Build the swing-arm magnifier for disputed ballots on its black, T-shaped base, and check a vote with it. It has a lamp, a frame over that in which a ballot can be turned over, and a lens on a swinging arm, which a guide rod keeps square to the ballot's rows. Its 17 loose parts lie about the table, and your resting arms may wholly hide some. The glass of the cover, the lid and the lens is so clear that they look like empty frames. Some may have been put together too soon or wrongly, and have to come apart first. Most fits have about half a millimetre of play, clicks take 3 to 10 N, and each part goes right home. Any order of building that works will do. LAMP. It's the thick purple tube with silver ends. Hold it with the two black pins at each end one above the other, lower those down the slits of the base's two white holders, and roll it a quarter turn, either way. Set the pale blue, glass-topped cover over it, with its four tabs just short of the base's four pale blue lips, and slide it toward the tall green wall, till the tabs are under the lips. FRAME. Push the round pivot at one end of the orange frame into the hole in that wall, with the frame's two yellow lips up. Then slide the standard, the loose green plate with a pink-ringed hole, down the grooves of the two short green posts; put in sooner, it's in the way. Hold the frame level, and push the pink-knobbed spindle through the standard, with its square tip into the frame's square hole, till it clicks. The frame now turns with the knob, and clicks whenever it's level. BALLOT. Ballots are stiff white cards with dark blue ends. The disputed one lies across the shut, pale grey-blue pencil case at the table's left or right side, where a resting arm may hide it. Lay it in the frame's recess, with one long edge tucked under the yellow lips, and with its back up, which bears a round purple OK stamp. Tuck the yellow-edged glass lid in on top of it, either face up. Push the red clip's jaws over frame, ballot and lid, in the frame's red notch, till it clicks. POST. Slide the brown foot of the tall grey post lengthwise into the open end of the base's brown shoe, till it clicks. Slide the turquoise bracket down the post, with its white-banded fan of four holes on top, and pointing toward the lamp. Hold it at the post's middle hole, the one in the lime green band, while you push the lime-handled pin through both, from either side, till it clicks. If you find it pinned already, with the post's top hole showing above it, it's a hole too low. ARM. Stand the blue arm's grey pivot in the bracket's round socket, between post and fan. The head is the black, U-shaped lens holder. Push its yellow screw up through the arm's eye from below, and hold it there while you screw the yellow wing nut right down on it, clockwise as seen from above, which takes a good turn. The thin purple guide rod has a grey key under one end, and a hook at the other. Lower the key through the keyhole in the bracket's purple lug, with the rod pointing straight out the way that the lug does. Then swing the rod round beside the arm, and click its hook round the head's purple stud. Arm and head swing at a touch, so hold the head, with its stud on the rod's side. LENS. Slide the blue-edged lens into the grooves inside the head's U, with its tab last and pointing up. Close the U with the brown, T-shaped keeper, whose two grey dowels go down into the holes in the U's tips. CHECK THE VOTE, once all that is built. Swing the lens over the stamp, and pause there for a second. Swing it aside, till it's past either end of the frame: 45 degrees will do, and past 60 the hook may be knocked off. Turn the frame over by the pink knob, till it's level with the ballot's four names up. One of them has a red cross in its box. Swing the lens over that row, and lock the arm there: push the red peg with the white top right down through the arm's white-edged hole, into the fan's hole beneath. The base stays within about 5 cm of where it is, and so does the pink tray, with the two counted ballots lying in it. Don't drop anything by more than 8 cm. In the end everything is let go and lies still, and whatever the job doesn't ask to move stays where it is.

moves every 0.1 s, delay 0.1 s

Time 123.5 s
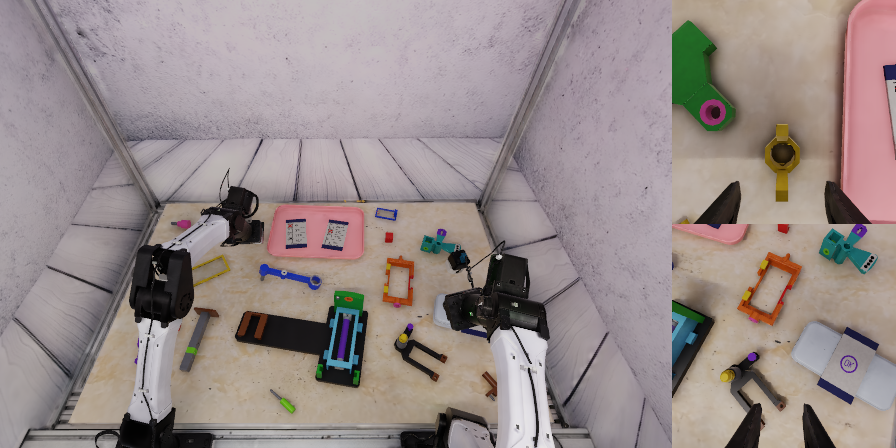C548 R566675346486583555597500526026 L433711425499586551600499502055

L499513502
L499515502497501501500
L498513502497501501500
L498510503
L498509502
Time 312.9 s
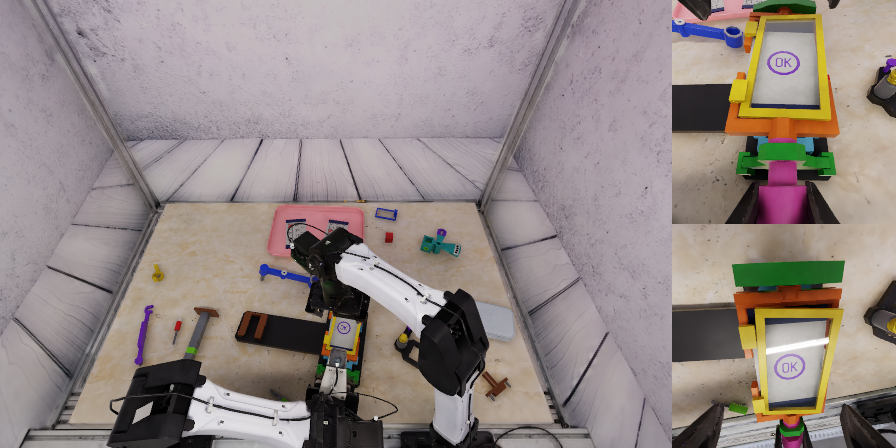C548 R503685343506600500598494479079 L501699316509560579599504485028

R510509498499501495500
R510512498499500496500
R509513499500500497500
R507510500
R507505500
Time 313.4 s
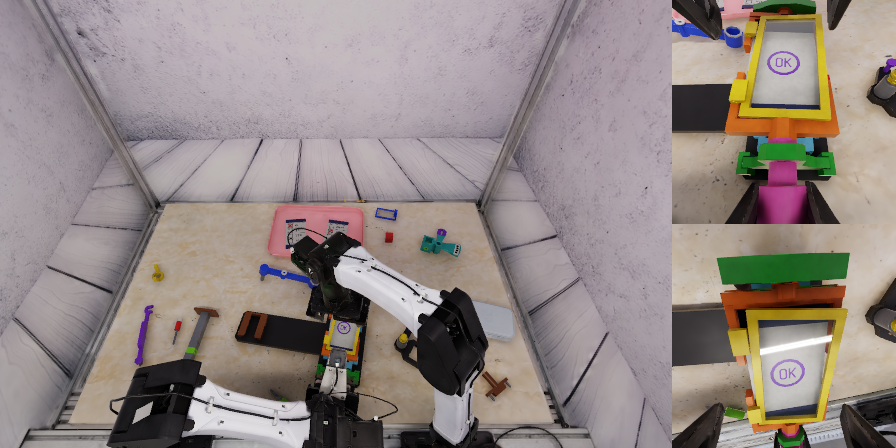C548 R504689342507600499597493479079 L501699316509560579599504485028

R506501501
R508500499
R508499499
R509499498500500497500
R509499498500500497500
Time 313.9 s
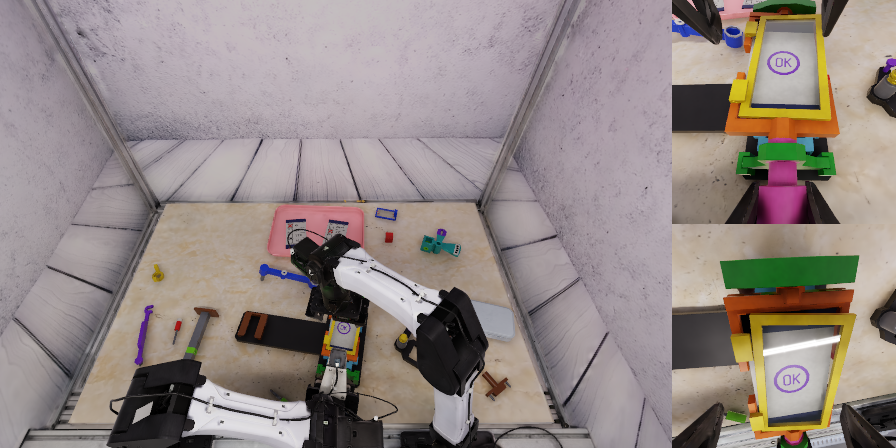C548 R503689343506600500597494479079 L501699316509560579599504485028

R509499498500500497500
R507498499
R506497499
R504497498
R503499498
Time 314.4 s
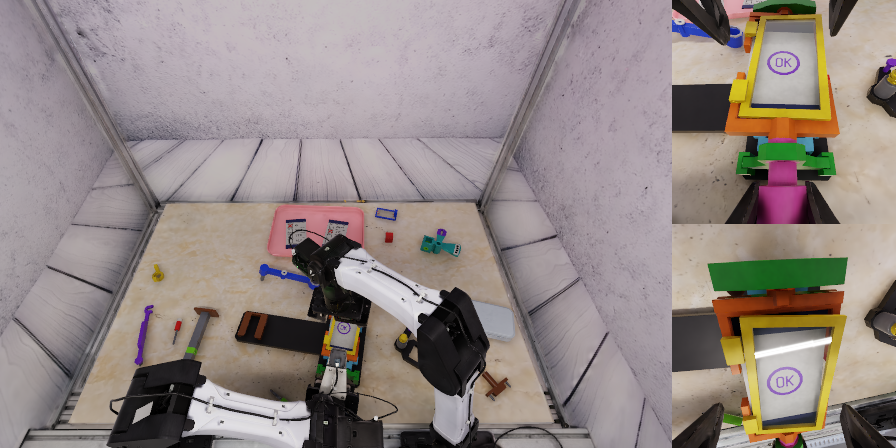C548 R505690343508600500597492478079 L501699316509560579599504485028

R502500499
hold
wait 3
R500505501
R500509502
R501511502
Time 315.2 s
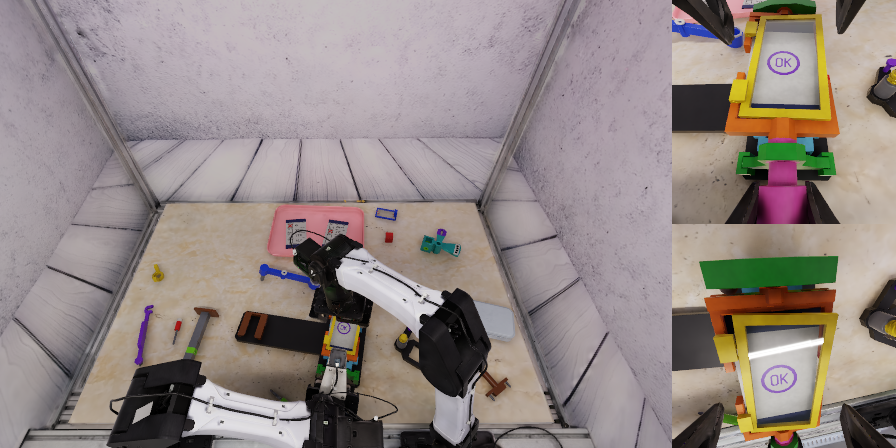C548 R506690342510600499597490479079 L501699316509560579599504485028

R498508504502500502500
R497507504
R497507504502500502500
R497504504
R496504504
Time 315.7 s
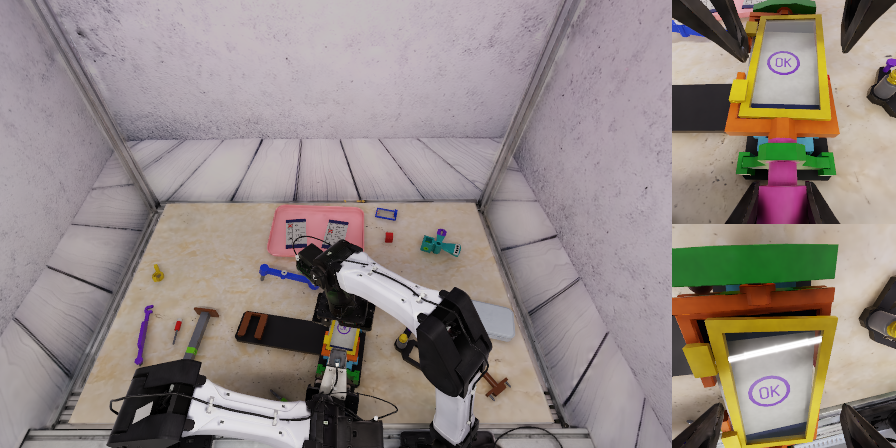C548 R508693341511599498597489479079 L501699316509560579599504485028

R495506503
R495505503
R495502504
R494500504502500502500
R495500504
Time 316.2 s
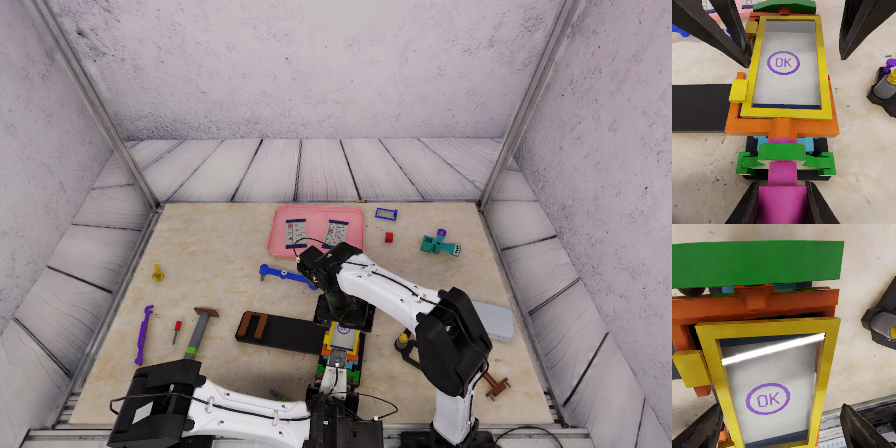C548 R508695341511599498597489479079 L501699316509560579599504485028

R495500504
R495500504
R495500503
R496500502
R497500502
R498500501
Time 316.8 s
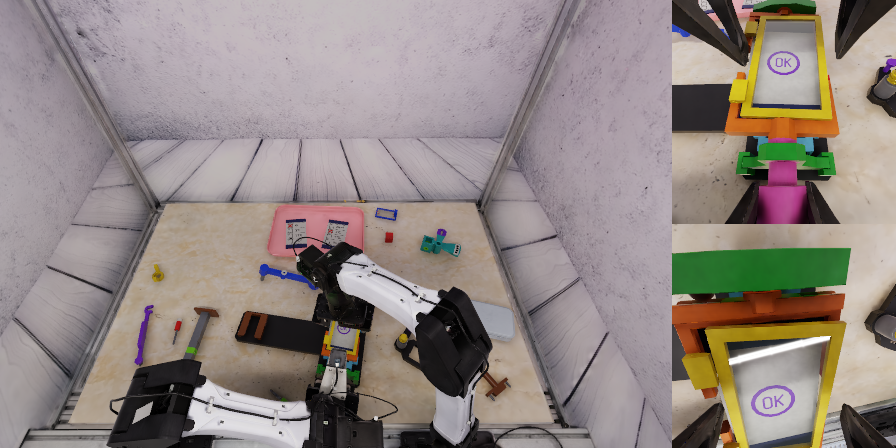C548 R507695342510600499597490479079 L501699316509560579599504485028

hold
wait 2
R499499500500500500495
R500499500500500500495
R500499500500500500494
R500500500500500500494
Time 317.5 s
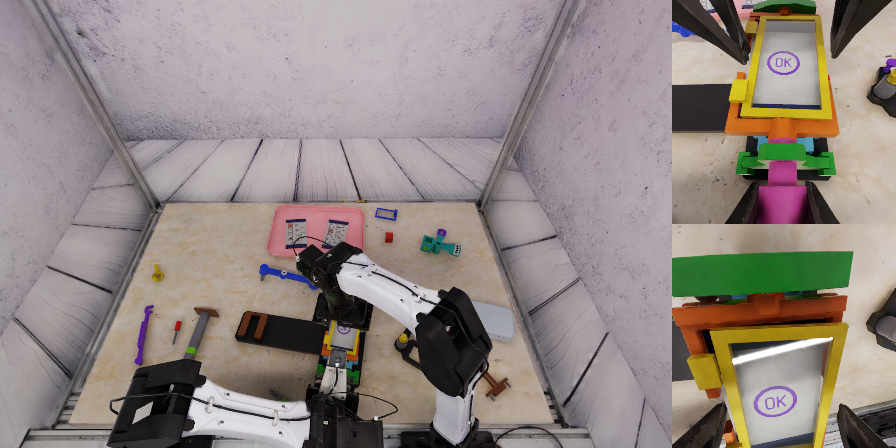C548 R507695342509600500597491478074 L501699316509560579599504485028

R500500500500500500494
R500500500500500500494
R500500500500500500494
R500500500500500500494
R500500500500500500494
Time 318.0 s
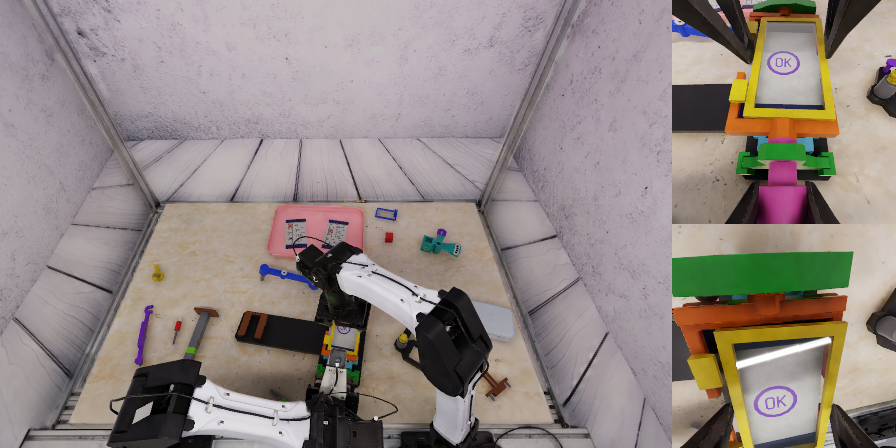C548 R507695342509600500597491478063 L501699316509560579599504485028

R500500500500500500494
R500500500500500500494
R500500500500500500494
R500500500500500500494
R500500500500500500494
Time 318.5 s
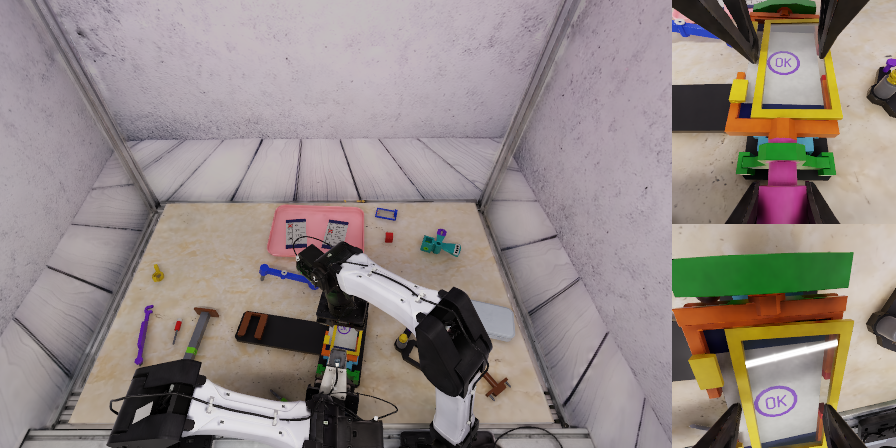C548 R507695343509600500597491478053 L501699316509560579599504485028

R500500500500500500494
R500500500500500500494
R500500500500500500494
R500500500500500500494
R500500500500500500494
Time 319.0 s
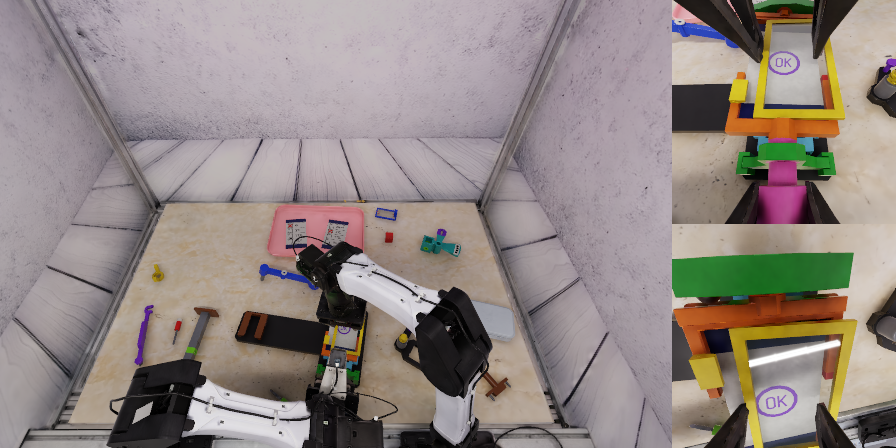C548 R507695343509600500597491478043 L501699316509560579599504485028

R500500500500500500494
R500500500500500500494
R500500500500500500494
R500500500500500500494
R500500500500500500494
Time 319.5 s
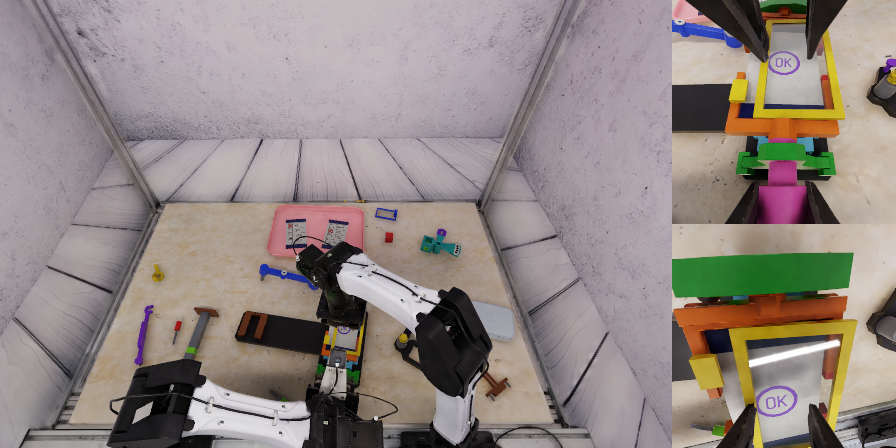C548 R507695343509600500597491478032 L501699316509560579599504485028

R500500500500500500494
R500500500500500500494
R500500500500500500494
R500500500500500500494
R500500500500500500494
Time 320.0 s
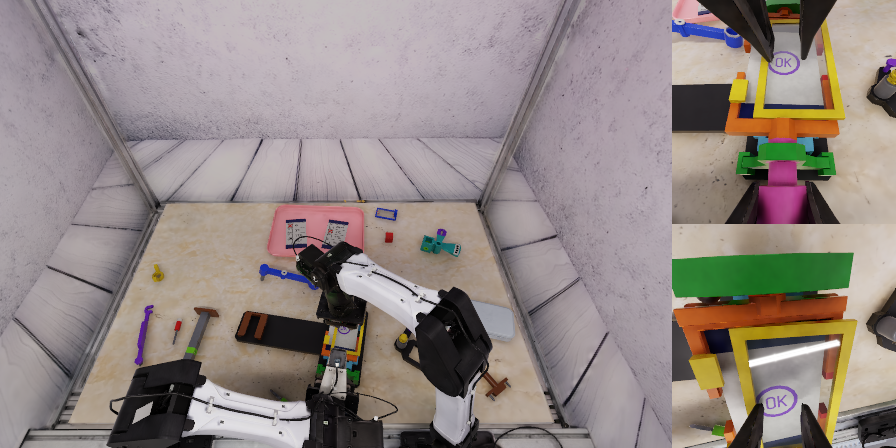C548 R507695343509600500597491478022 L501699316509560579599504485028

R500500500500500500494
R500500500500500500494
R500500500500500500494
R500500500500500500495
R500500500500500500495
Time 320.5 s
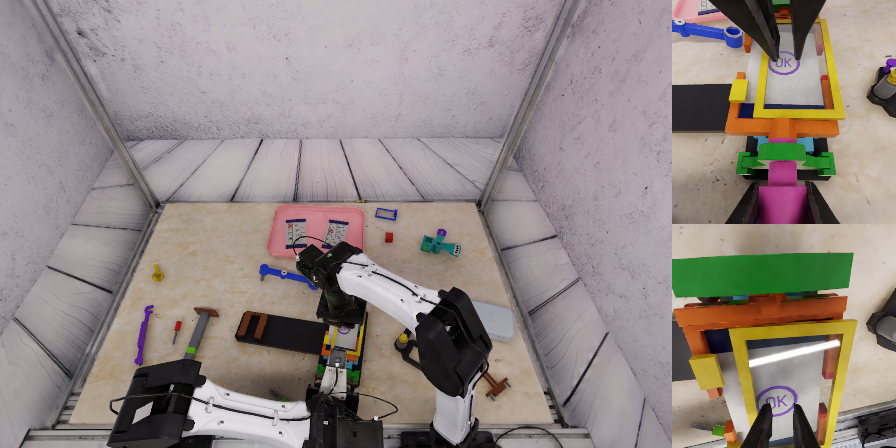C548 R507695343509600500597491478012 L501699316509560579599504485028

R500500500500500500495
R500500500500500500495
hold
hold
hold
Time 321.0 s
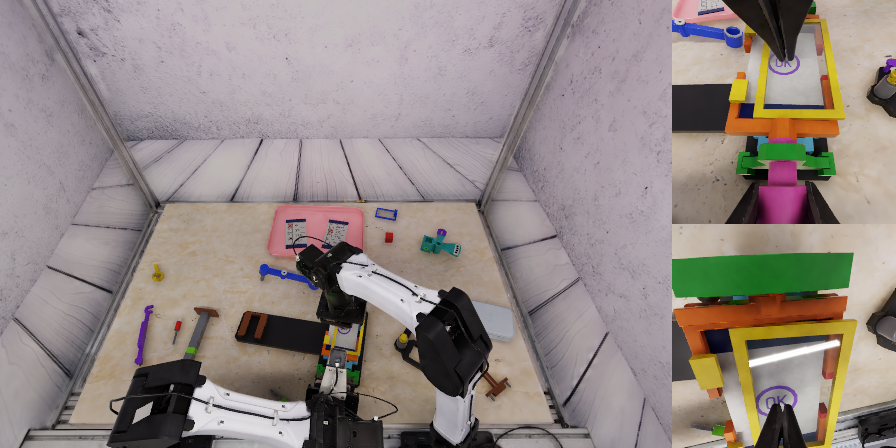C548 R507695343509600500597491479000 L501699316509560579599504485028

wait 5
R498499500500498505500
R495498499500496511500
R496497498500495514500
R499496497499494515500
R502497498500496510540
R503499498500497506540
R502501497499498503540
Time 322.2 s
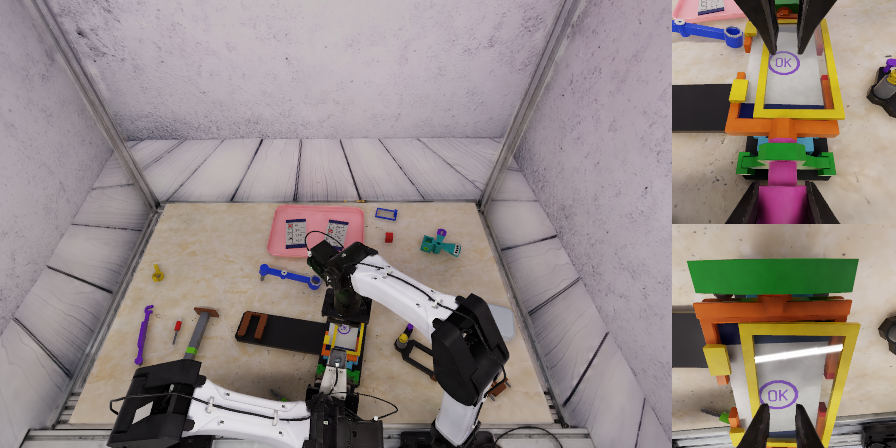C548 R507693343498600501598503482027 L501699316509560579599504485028

R501502497499498502540
R501502498499499502540
R501502498499499502523
R501501497499499502508
R501502497
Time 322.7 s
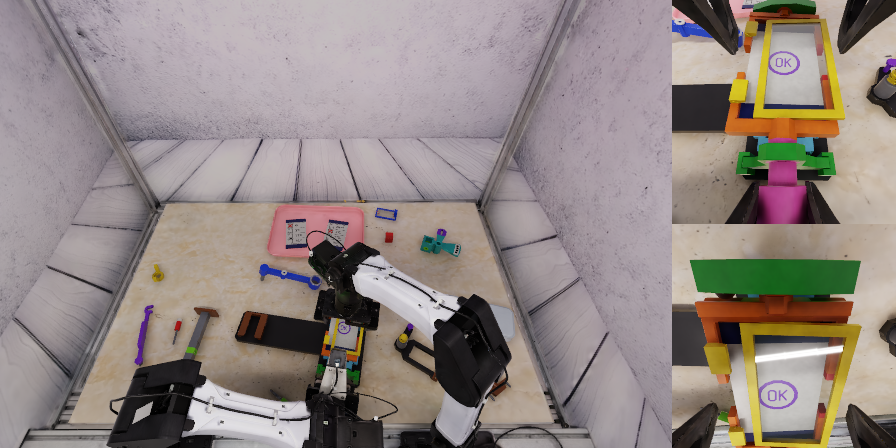C548 R507693343497600501599503483088 L501699316509560579599504485028

R501501497
hold
hold
hold
hold
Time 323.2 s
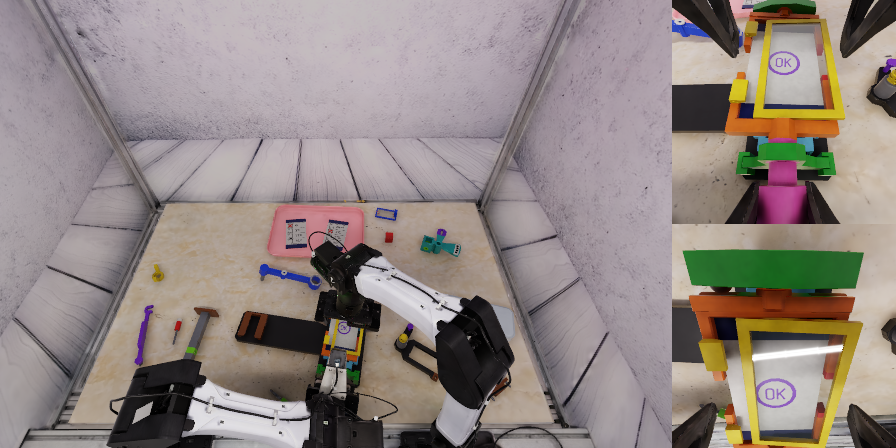C548 R507694342495600500599505484089 L501699316509560579599504485028

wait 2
R499504502
R498508503
R499512503500501499500
R499514503
R496510502
R493506501
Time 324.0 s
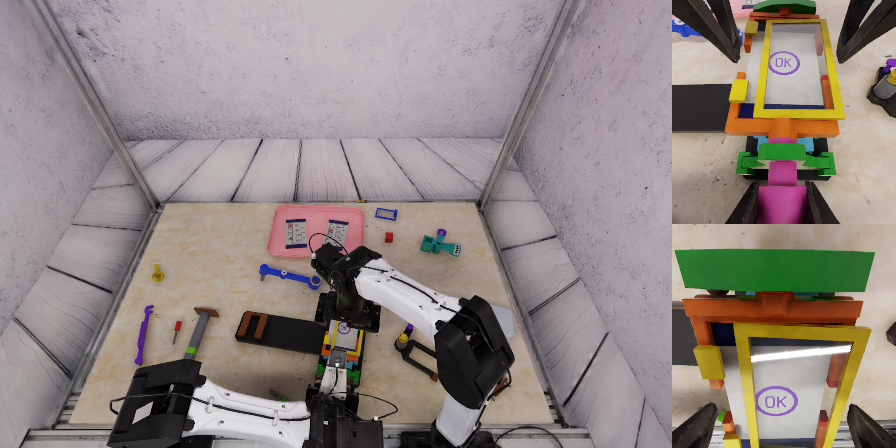C548 R507695342494600501599506484089 L501699316509560579599504485028

R492505500
R491505500499500498500
R490504501
R488504501
R488503502
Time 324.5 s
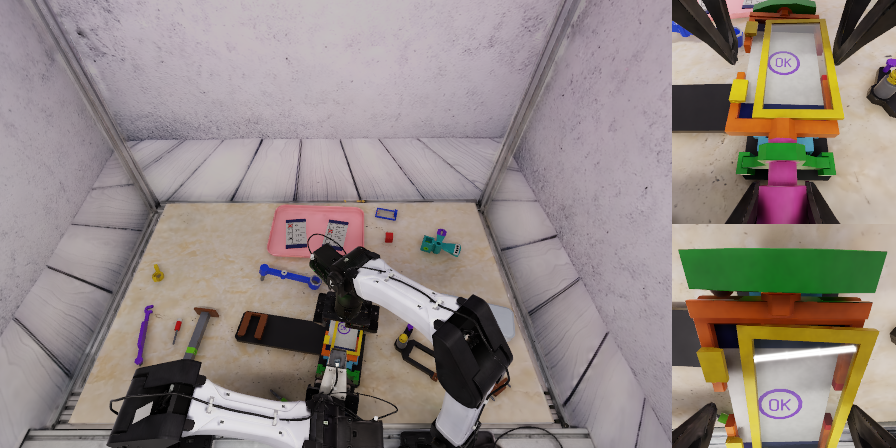C548 R506696342494600501599506484089 L501699316509560579599504485028

R489503502
R489503502
R491503501
R493503500
R496504499
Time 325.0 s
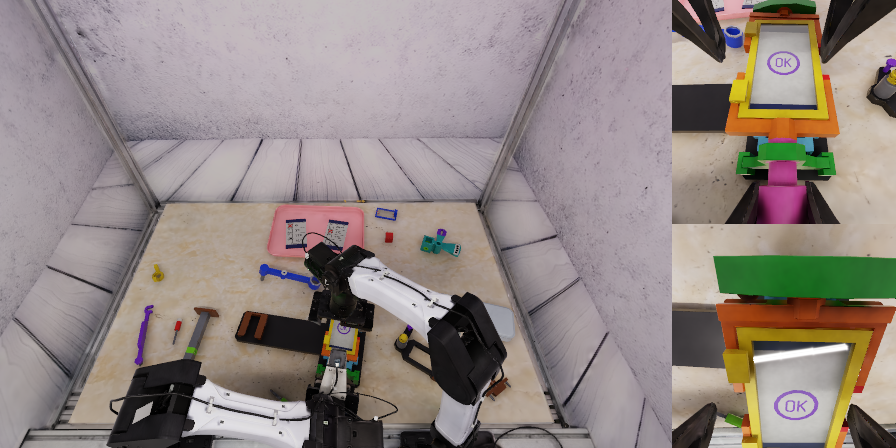C548 R503695343494600501599507484089 L501699316509560579599504485028

R496504499
R496504499
R496504499
R497504499
R500502499
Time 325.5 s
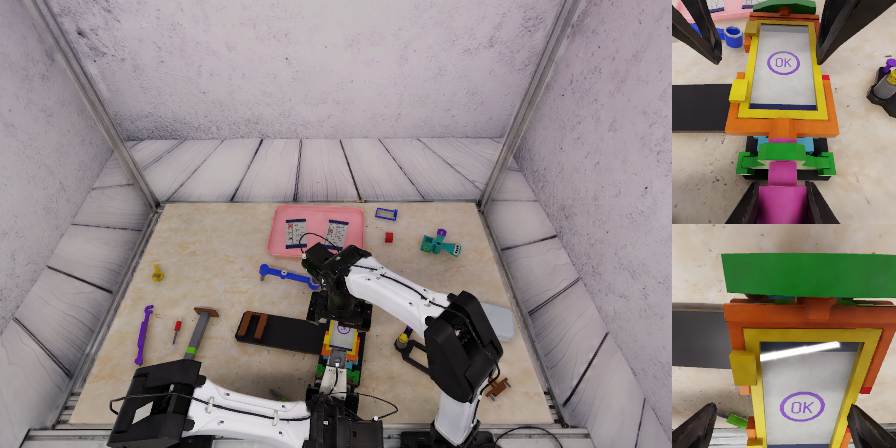C548 R502696343494600501599506484089 L501699316509560579599504485028

hold
hold
hold
R504495501
R508489501501500501500
